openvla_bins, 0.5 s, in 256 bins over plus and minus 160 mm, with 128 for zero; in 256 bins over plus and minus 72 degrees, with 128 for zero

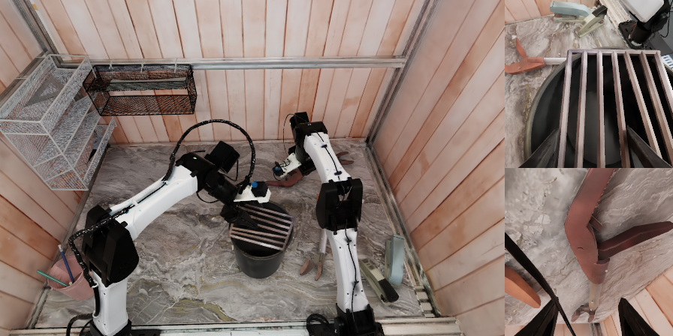R 185 -6 1035, 11 40 91, -45 -80 41, 60. L 10 132 782, 72 60 34, -30 71 -64, 61. Camera 884, -1 -64 -77

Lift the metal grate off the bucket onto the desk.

128 133 151 128 129 128 164 124 111 108 128 128 128 57
